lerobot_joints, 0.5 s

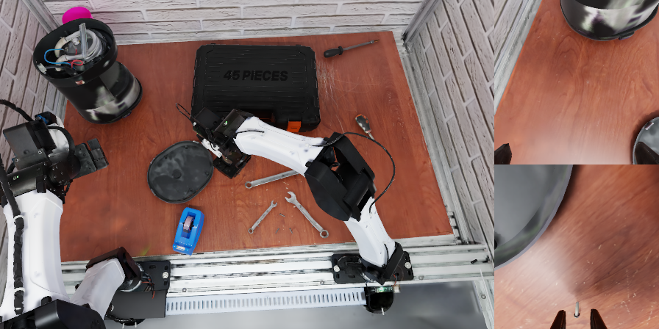R joints 51 129 102 -59 1 1, 282 38 33, 4 3 -100, 76 -65 1, 18. L joints 21 61 48 -42 1 0, 268 404 164, 53 18 -83, 34 -94 1, 94. Camera -21 19 856, 35 -2 -94, -4 -100 1
{"right_j1.pos": 50.7, "right_j2.pos": 129.0, "right_j3.pos": 101.6, "right_j4.pos": -59.4, "right_j5.pos": 1.2, "right_j6.pos": 0.8, "right_grip.pos": 19, "left_j1.pos": 21.4, "left_j2.pos": 61.4, "left_j3.pos": 48.4, "left_j4.pos": -42.3, "left_j5.pos": 1.1, "left_j6.pos": 0.1, "left_grip.pos": 100}

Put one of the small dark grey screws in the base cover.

{"right_j1.pos": 50.5, "right_j2.pos": 130.8, "right_j3.pos": 99.9, "right_j4.pos": -59.0, "right_j5.pos": 0.2, "right_j6.pos": 0.4, "right_grip.pos": 20, "left_j1.pos": 21.4, "left_j2.pos": 61.4, "left_j3.pos": 48.4, "left_j4.pos": -42.3, "left_j5.pos": 1.1, "left_j6.pos": 0.1, "left_grip.pos": 100}
